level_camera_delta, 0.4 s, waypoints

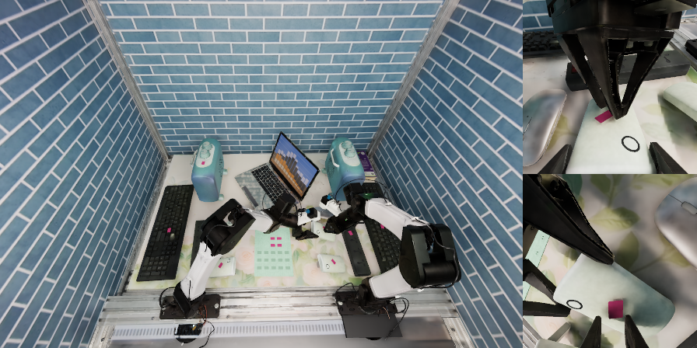R 274 816 391, -43 90 5, 78 34 53, 21. L 222 827 400, 92 38 -11, -12 0 -99, 65. Camera 884, 0 77 64, 100 0 0

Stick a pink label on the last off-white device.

R500497503501500500499 L500500500500500500492
